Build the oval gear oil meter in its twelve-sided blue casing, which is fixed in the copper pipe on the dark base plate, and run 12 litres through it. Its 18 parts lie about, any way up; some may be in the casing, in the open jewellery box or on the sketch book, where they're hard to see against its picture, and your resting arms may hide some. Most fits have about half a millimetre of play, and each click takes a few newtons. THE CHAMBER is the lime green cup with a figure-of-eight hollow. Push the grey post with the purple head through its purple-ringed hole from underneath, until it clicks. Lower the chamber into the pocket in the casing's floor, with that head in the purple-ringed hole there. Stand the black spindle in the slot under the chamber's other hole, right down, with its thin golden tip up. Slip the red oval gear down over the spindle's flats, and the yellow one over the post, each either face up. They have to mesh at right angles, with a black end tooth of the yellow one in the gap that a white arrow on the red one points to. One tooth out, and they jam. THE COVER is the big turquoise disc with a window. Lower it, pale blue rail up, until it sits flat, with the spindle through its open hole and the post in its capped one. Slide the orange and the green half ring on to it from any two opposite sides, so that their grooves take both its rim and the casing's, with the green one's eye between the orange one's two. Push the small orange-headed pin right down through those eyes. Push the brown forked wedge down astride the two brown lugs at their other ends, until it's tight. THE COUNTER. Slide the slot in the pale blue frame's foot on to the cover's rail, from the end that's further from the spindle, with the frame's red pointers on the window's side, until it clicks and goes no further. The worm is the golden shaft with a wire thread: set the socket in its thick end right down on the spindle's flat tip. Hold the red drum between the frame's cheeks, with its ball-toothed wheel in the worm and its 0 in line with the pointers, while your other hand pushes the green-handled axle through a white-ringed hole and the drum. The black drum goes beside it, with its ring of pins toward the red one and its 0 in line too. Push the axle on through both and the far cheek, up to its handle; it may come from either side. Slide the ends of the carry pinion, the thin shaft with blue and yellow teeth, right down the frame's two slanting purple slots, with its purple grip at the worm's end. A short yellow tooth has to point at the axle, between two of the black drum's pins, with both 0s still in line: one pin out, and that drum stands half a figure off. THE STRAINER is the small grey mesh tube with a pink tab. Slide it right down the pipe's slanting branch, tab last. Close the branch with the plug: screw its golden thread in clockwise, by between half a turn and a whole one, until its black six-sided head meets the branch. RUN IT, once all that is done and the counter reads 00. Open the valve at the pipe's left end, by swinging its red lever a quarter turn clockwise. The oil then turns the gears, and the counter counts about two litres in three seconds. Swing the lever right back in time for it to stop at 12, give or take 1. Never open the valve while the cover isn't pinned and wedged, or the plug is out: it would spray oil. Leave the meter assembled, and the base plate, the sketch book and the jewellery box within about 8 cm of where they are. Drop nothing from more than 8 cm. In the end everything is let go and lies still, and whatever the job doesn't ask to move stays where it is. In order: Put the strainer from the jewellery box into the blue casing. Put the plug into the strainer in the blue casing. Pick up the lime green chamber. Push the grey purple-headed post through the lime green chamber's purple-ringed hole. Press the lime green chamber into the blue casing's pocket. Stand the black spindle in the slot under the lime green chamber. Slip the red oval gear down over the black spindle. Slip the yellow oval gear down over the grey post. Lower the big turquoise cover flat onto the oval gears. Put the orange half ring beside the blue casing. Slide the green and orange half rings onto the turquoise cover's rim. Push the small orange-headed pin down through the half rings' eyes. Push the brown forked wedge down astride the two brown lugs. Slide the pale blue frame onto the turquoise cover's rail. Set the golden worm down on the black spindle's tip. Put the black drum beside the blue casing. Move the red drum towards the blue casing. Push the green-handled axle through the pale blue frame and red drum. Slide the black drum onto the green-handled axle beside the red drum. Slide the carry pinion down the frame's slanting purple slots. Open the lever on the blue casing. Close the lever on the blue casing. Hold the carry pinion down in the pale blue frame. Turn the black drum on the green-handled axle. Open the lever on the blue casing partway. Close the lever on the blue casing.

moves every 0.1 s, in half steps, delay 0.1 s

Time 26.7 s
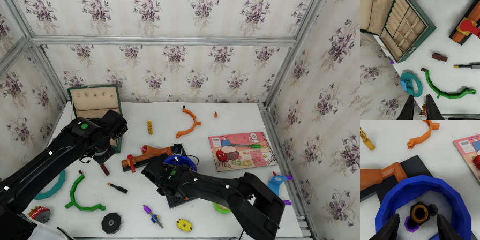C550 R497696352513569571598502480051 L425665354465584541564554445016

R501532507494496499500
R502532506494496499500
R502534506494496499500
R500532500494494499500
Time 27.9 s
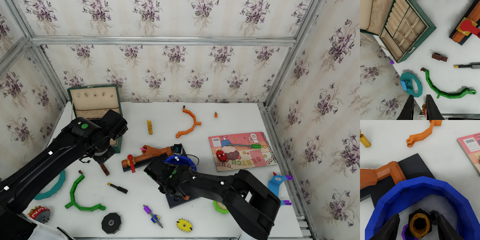C550 R498701354512570570598501482051 L425665354465584541564554445016

hold
hold
hold
R502500499500500500473
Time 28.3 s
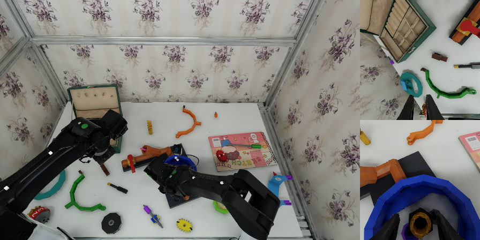C550 R497701354512571570598501482051 L425665354465584541564554445016

R502500499500500500473
R502500499500500500486
hold
hold
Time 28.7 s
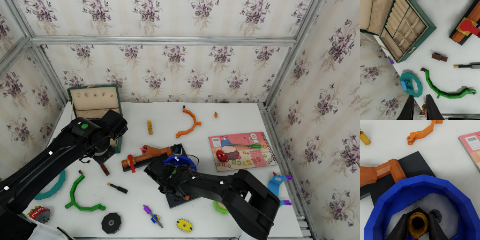C550 R498701354512571570598501482026 L425665354465584541564554445016

hold
R500500500500500500474
R500500500500500500474
R502500499500500500475
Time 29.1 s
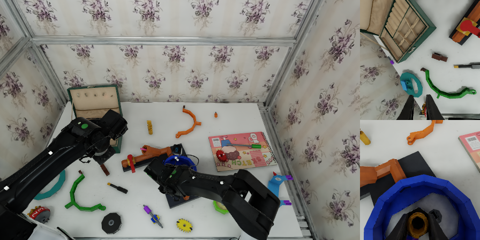C550 R498701354512571570598501482026 L425665354465584541564554445016

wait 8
R500478500
R500458500
R493428498503498508490
R484400500511494517490
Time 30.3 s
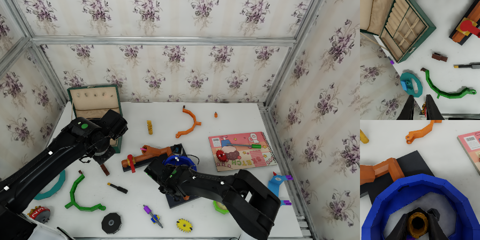C550 R498701353513572569598499482026 L425665354465584542564554445016

R477394503514494522490
R470390498515492526490
R467392493515492529490
R467390487515490532490
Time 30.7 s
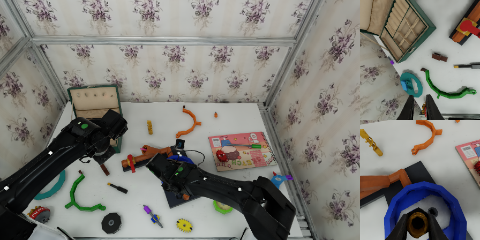C550 R498688353505569572598509484026 L425665354465584542564554445016

R461386477514490537490
R457384471512490541490
R458396469511490540490
R459400464509492544490
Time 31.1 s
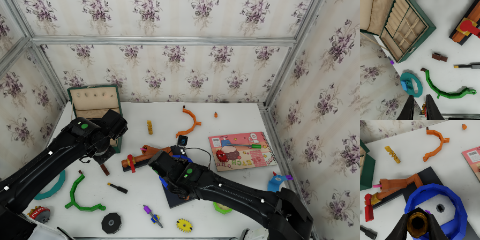C550 R494675349492565575597524490026 L425665354465584542564554445016

R458402456507492548490
R462414464506494543490
R461412460505494549490
R459412454504494553490
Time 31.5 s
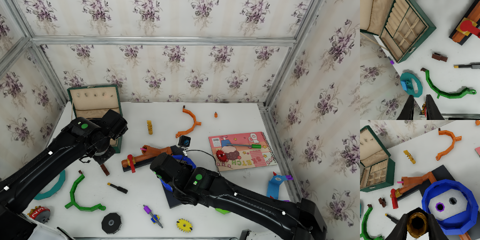C550 R490666343478561576591540494026 L425665354465584542564554445016

R455410446504494560490 L505494496501498492500
R454410442502494564490 L511486494502494483500
R457420445501494566490 L521474488502488470500
R461430447498496565490 L528466481504482459500
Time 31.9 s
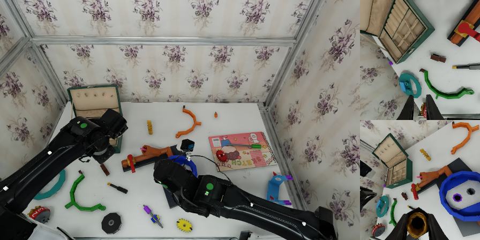C550 R486656334461554575580560498026 L427664354468585542567551446016

R462436451496496566490 L533464471503480452540
R463434453497496568490 L534466463501478449540
R465434459497496571490 L536462459499478447532
R466434460497494571490 L539460459500478444512
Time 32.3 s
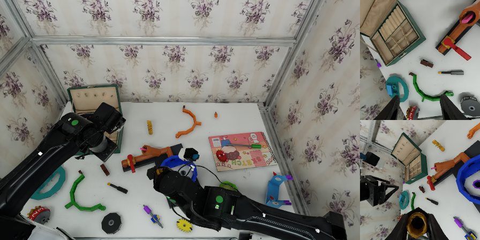C550 R482652326447544573562578498026 L432660352483590541580537453058

R468432466498494572490 L539462456497478444506
R470432468498494572490 L539464456495478445500
R472432471497494574490 L541464455494478444500
R475430474498494575490 L544464455494480444500
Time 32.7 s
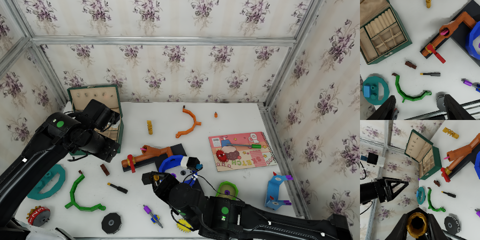C550 R479651321436531571540591497026 L437655347502592540591515461066

R481430482498494575490 L544464455493480442500
R485428487499492577490 L547464456490482442500
R488426491500492578490 L548464457490484442500
R491424495500490578490 L549468459487484441500
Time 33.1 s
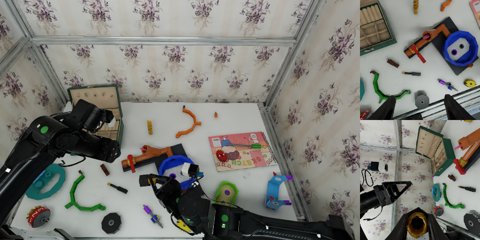C550 R477651319430515569516599494026 L443650341522590538595490470066

R494424499502490580490 L551470458487486441500
R499424506502490580490 L549474456484488441500
R502430509502490574490 L549474456483490442500
R503430508504488570490 L549472456482492441500
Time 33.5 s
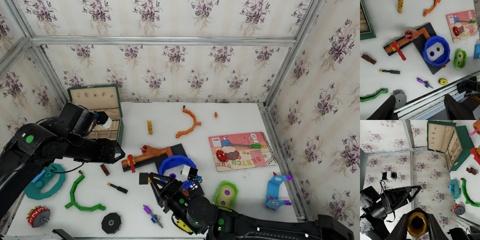C550 R477650320427497568489599492026 L449645335542584535591464479066

R502426499506490556490 L549472456480494442500
R501428492508490542490 L548472457479496440500
R500432487507492532490 L548470457477498442500
R501444489507492525490 L546470459477502442500
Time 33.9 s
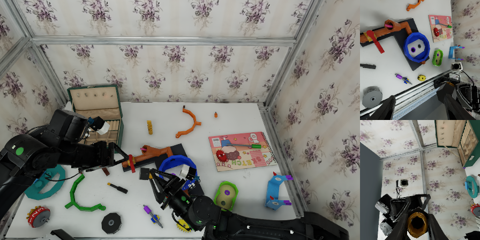C550 R477647322428484567471595492026 L454642329561574530579440488066

R500456490506494518490 L545468460477504444500
R498462491505494516490 L539470462478506449500
R499470493504496512490 L532474470482508458500
R499476496503498508490 L527476473483508462500
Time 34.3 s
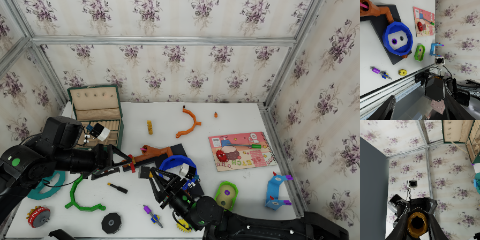C550 R477644321428478565465594493026 L459640324576561523563422497066

R498484497 L523480474486510465500
R497490500 L520482474487510467500
R497490500 L519484475488510469500
R498492501 L519482475488512469500
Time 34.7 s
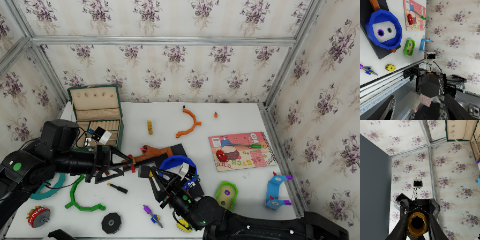C550 R477642321428476565463593493026 L462638321584551517552414503066

L519482475485514468500
L514484479489512473500
R500504500 L511486481492510481500
R500504500 L508488484499508486500
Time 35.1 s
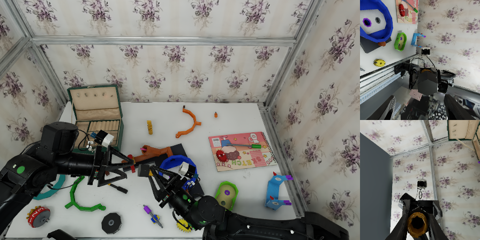C550 R477641321428475565462592494026 L463638320590543511542410508066

R500504500 L506490488501508489500
R500504503 L504494489501506492500
R500504503 L503496490501506494500
R501504502 L501498492501504494500
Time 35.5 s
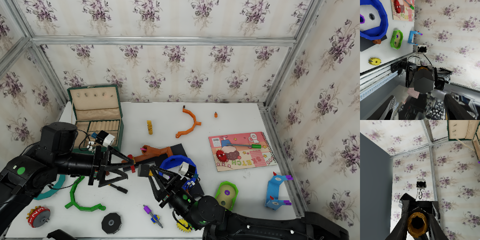C550 R477641321428475565462592494026 L464636319592539509539408508066

L501498494
hold
hold
hold
